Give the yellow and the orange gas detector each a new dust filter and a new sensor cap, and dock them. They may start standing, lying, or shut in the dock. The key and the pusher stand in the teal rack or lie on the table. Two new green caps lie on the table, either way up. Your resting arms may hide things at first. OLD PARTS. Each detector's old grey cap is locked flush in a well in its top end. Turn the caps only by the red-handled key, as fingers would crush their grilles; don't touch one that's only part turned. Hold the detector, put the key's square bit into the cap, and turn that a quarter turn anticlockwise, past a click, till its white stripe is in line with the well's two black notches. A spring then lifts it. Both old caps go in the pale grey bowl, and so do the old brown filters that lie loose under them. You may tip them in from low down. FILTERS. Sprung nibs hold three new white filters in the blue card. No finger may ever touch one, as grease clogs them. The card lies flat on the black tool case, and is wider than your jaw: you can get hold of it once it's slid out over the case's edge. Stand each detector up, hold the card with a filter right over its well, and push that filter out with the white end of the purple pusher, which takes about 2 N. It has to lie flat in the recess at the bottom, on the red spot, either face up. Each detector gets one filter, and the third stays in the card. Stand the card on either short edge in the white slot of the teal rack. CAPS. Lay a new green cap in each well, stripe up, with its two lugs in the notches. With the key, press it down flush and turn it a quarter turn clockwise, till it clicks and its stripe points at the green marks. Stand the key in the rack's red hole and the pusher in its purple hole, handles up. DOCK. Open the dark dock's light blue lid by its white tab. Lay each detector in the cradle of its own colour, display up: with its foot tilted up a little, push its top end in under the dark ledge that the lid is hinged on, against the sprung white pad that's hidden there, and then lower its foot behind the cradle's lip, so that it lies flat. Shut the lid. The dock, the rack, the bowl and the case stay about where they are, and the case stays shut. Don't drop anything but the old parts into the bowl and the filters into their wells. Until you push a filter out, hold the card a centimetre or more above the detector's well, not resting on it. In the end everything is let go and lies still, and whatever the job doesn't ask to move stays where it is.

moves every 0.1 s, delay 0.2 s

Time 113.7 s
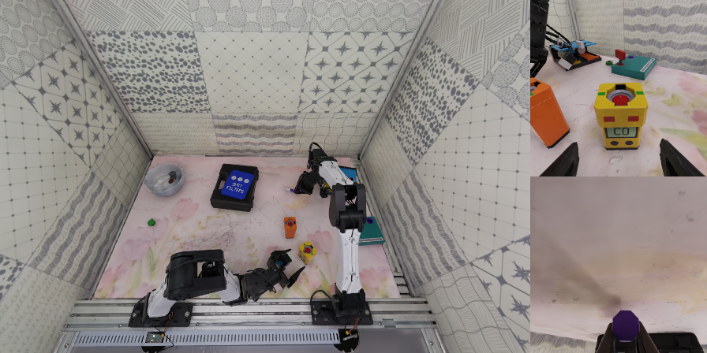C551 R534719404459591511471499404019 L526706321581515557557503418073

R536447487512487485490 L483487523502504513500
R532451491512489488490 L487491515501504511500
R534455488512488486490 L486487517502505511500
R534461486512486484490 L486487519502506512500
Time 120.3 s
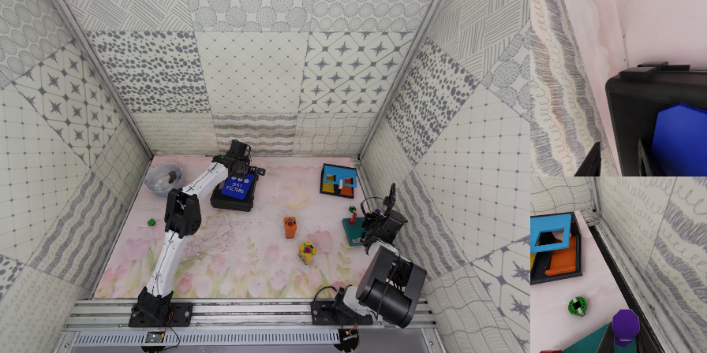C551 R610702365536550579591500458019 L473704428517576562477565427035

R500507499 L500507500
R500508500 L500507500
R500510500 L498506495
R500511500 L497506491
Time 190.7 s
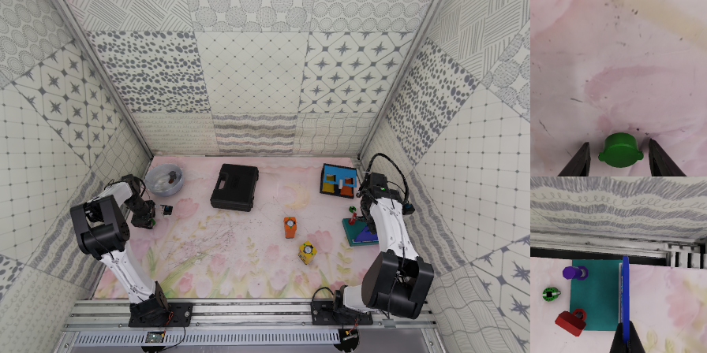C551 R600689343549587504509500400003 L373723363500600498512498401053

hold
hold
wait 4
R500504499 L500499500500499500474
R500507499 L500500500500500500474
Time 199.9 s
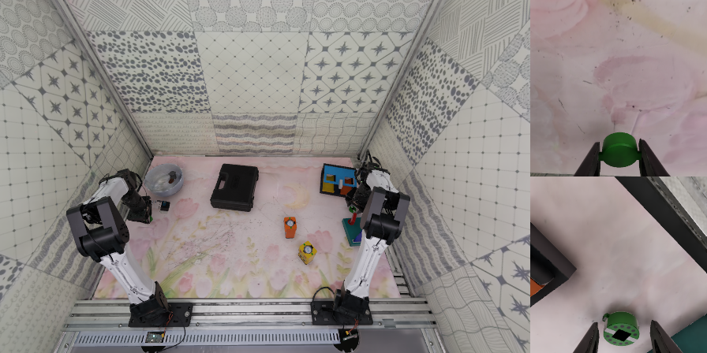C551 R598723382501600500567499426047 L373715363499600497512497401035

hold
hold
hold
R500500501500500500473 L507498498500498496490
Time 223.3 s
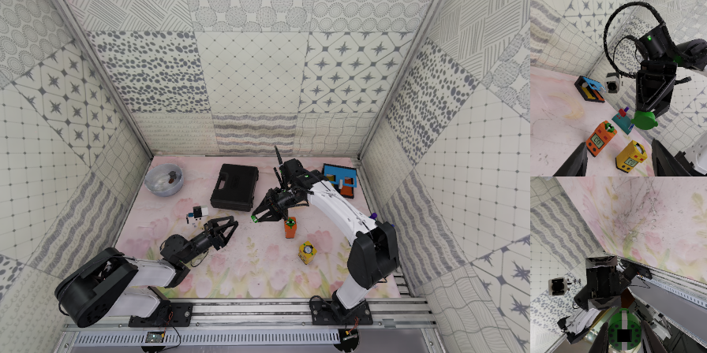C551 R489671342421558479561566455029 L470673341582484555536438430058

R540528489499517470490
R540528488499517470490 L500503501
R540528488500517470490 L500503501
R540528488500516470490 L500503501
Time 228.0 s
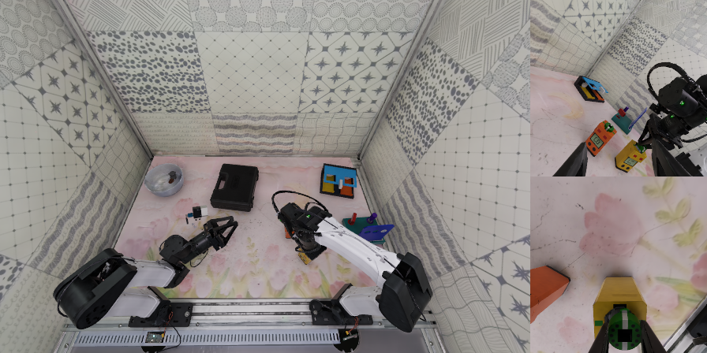C551 R538699327523596514556498417029 L470673341582484555535438430058

R498500500
hold
hold
hold
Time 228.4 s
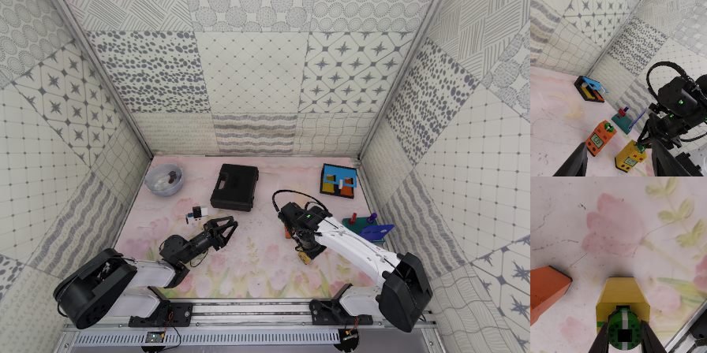C551 R538699328522596514557499418029 L470673341582484555535438430058

hold
hold
hold
R500501500
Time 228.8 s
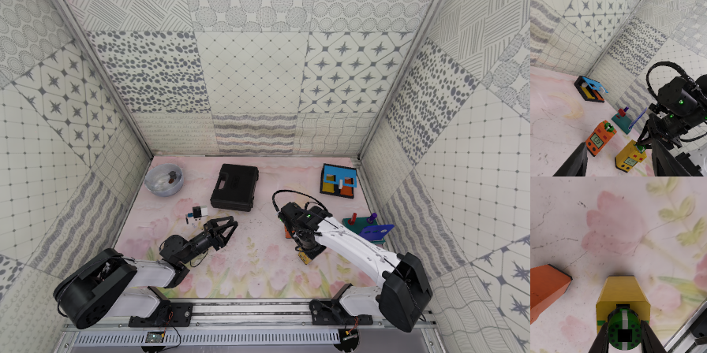C551 R537699327522597514557499418029 L470673341582484555535438430058

R499502501
R499504501
R500505500
R500507500
R500507500
R500505500
R500503500
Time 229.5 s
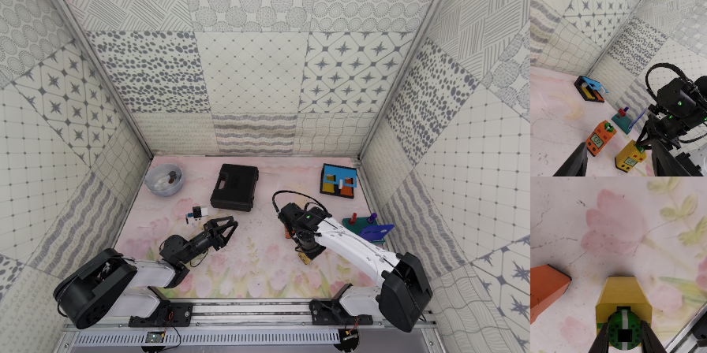C551 R537700327521597514557499418029 L470673341582484555535438430058

hold
hold
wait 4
R500501500500500499514 L507498503503503502500
L515495505507505505500
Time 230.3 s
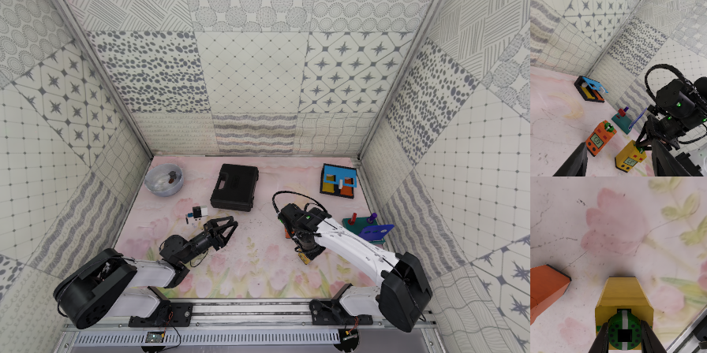C551 R537701328521597514557500418029 L470673341582484555535438430058

R500501500500500500513 L528495508512510509510
L537496510516513511510
L540508509517515513513
L539519506517516514508
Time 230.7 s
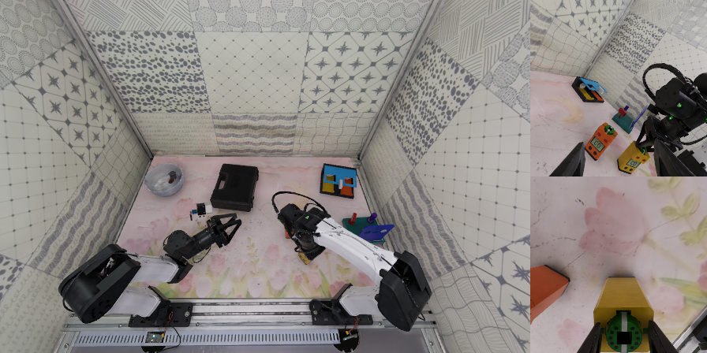C551 R537702327522597513557499418042 L474672344585484551535445424065

R498486499 L537526503517516514511
R496473498 L535527502518515512507
R507471506499496501500 L533527501518515510510
R519476513498493502500 L531527501518514509506
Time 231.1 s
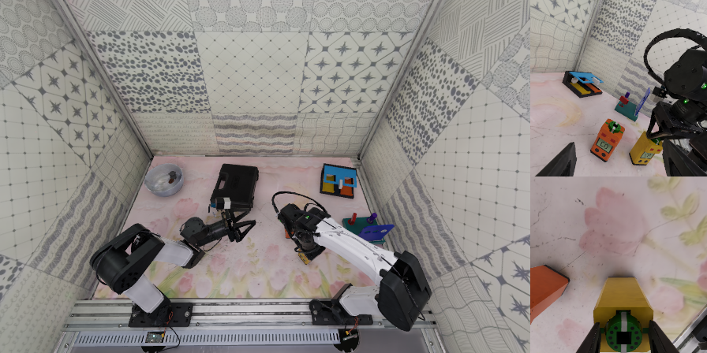C551 R537701327522597513557499418043 L486679348593491537531460414080

R532486516496490502500 L529526501517513508507
R535489518495487503500 L528526501517513507500
R531488520496484505500 L526530501516512507500
R528488523497482505500 L524535501514512508500
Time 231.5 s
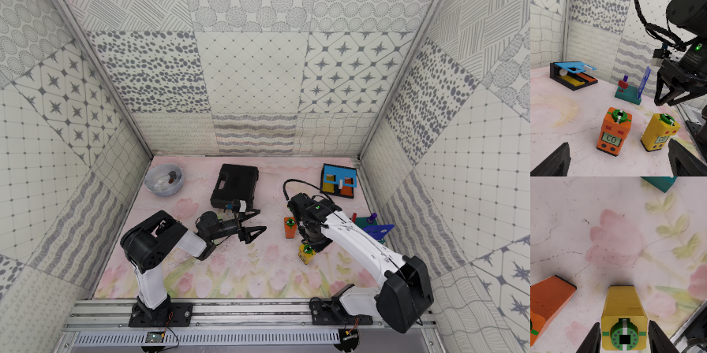C551 R544696332521597512557498418043 L495689350597498524523475406089

R526486526498481506496 L522538500512511508500
R525487528498480506500 L521540500511510507500
R525488529498481506500 L520542500510510507500
R526489529498481506500 L519544500509509507500
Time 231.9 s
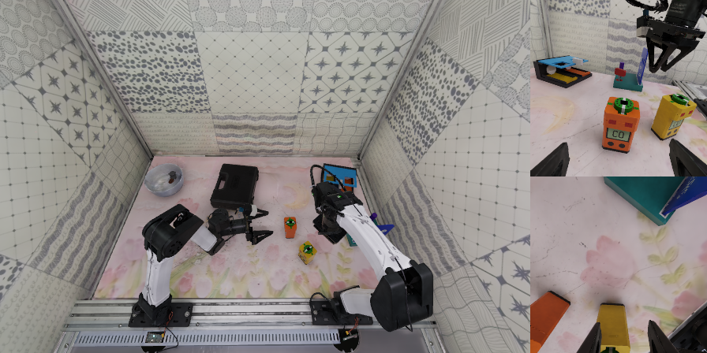C551 R556693338516598508565495424041 L502699352599503515515488402091

R526489529499481506500 L513530498506507505500
R527490528499481506500 L507517497504505503500
R527494527498482505500 L503506496502504501500
R528497527498482505500 L503503497501503500500
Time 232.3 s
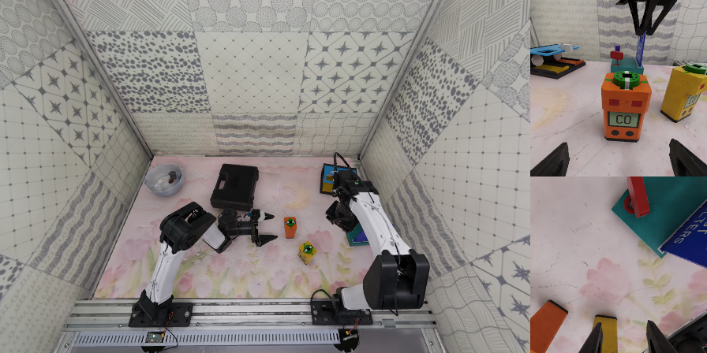C551 R566691346511599506574496432040 L507710353599508509509497400091

R528502526497483505500 L503503497
R528506525498483506500 L503504498
R524509523499485505500 L502504498
R520510521500486505500 L501504498
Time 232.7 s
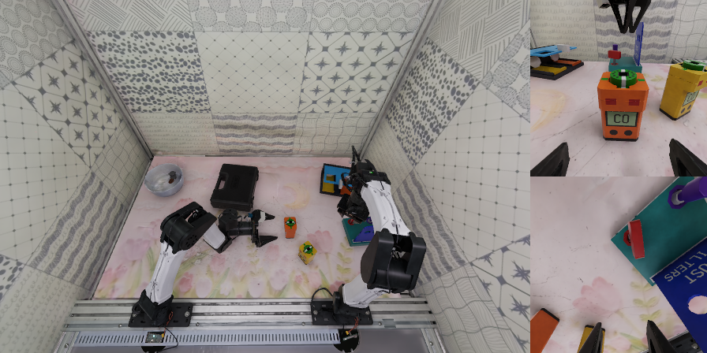C551 R577693354507600503581496442040 L507711353599508507507498400091

R515508520501488504500 L501502498
R509503518503491503500
R508502516503493503500
R507502515503495502500
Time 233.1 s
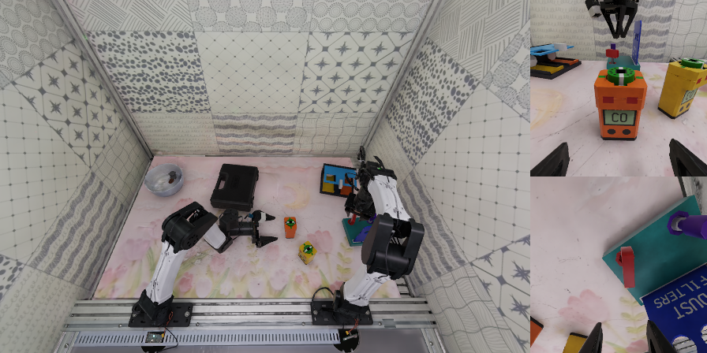C551 R584697358504600498587496451040 L508711352600508506506498400091

R508502515503496502500
R507503514503496502500
R507502513503496502500
R507501514503497502500
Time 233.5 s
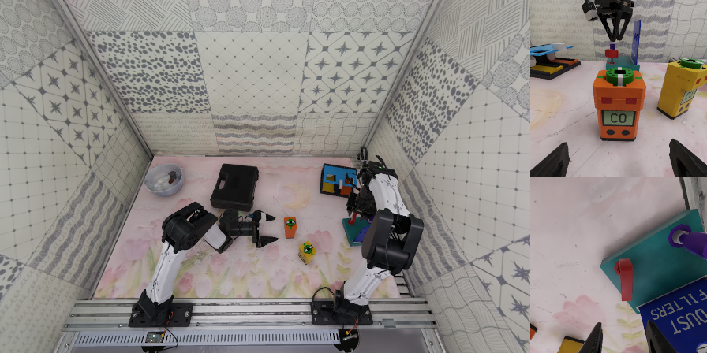C551 R586699359503600498589496455040 L508711352600508505506498400091

R507501514503497502500
R506501513503497502500
R504500511503498502500
R502498510503498502500
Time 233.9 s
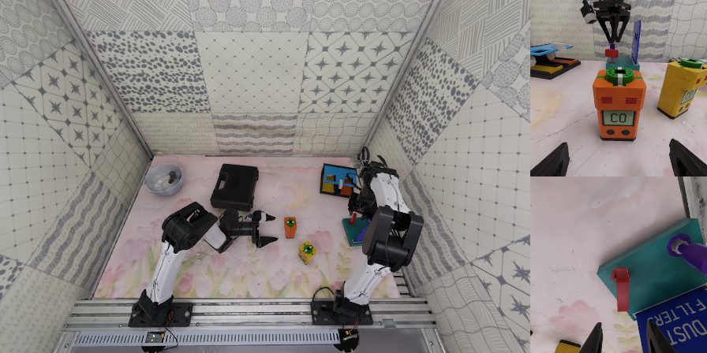C551 R588701361502600497590496457040 L508711352600508505506498400091

R501497510504499502500
R501496510504499502500
R501497509503499502500
R501496508503499501500
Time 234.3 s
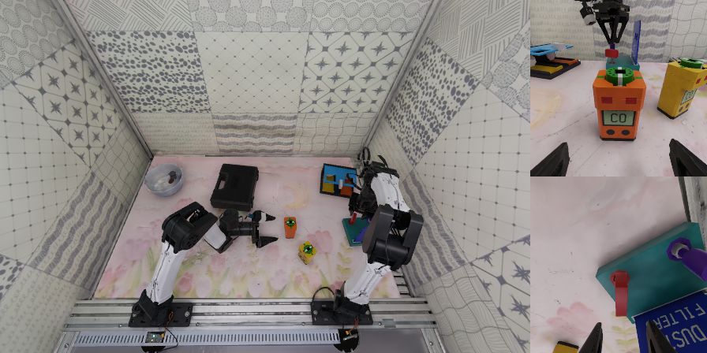C551 R589702361502600497591497458040 L508711352600508505506498400091

R500497507
R499499504
R499500502
hold
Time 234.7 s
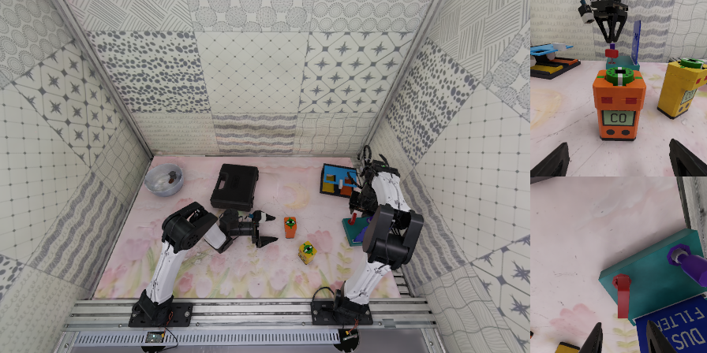C551 R589701363501600499591498459040 L508711352600508505506498400091

hold
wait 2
R500509500500500501490 L505500501
R500519499500500501490 L510500502501500500500
R500527498500500501494 L520500502502500499500
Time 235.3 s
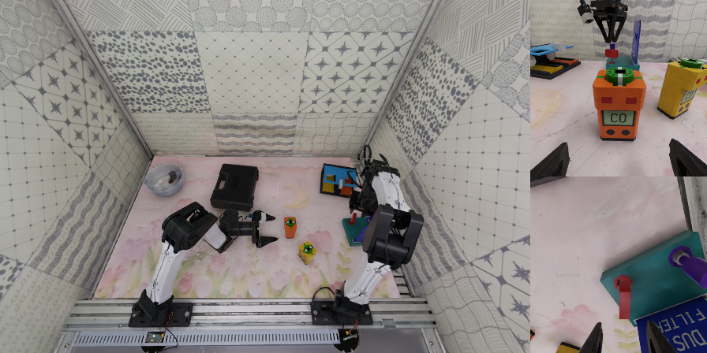C551 R589701364501600500591499459038 L508711352600508505506498400091

R500533495 L528502502502500499500
R501528497 L532504502
R501522500 L533504503
R501513501 L526504504
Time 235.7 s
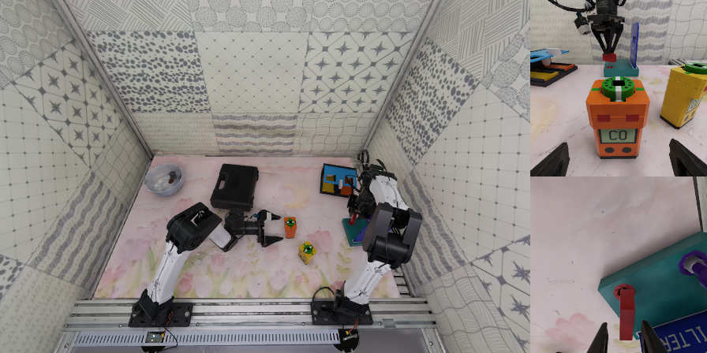C551 R589708363500600500591500459030 L515711353600506503503501400091

R500508499 L520504505
R500505497 L510505505499498502500
R499505495 L504505504499498502500
R499505494 L501504503
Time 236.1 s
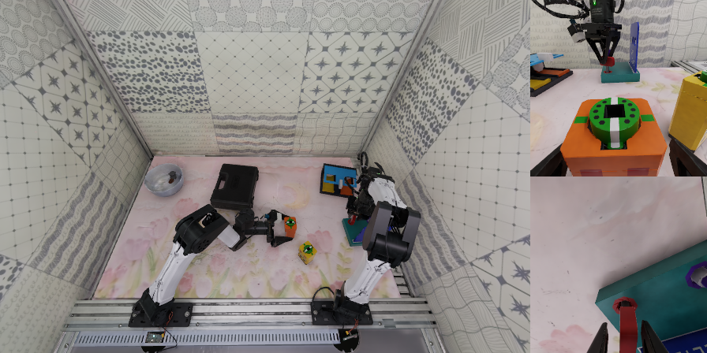C551 R589711365501600501591500459030 L523711353600506503503502400091

R499505494 L500503502
R499504494498500501469 L500502502
R500502497499500500469 L500501502
R500501498500500500488
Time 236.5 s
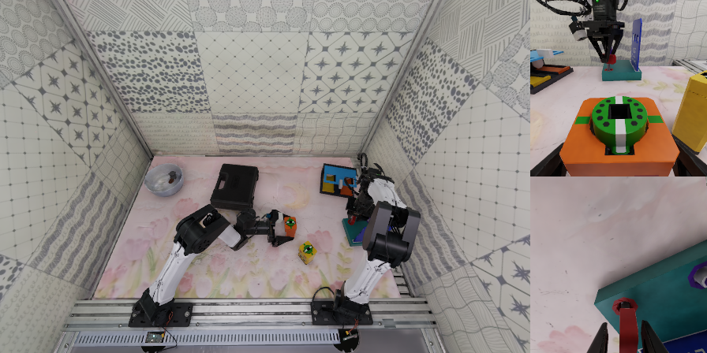C551 R589712364500600501591500459021 L524712353600507503503501400091

R500500498500500500489
R500501498500500500489
R500501498500500500489
L500500500500500500460
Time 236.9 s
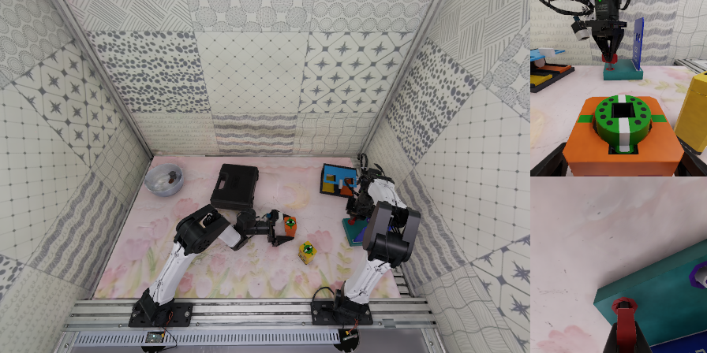C551 R589712364500600501591500459012 L524712354600508504504501400091

L500500499500500500460
L500500499500500500467
L500500500500500500488
L500500500500500500489
